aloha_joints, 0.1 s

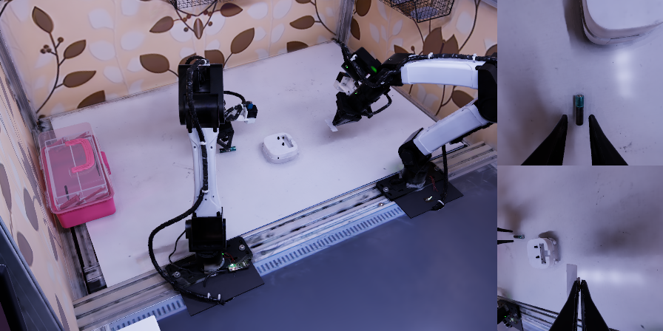R joints 23 58 38 -42 -6 39, 217 -190 103, 40 29 -87, -16 -91 -38, 1. L joints -25 118 87 -57 15 77, 348 100 39, -5 -25 -97, -98 21 -1, 28. Camera -621 516 950, 64 -33 -69, -45 -89 0
[-0.434, 2.063, 1.526, -0.996, 0.265, 1.348, 0.30, 0.407, 1.004, 0.664, -0.740, -0.108, 0.679, 0.01]

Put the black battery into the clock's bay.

[-0.428, 2.096, 1.487, -0.950, 0.255, 1.346, 0.30, 0.407, 1.004, 0.664, -0.740, -0.108, 0.679, 0.00]
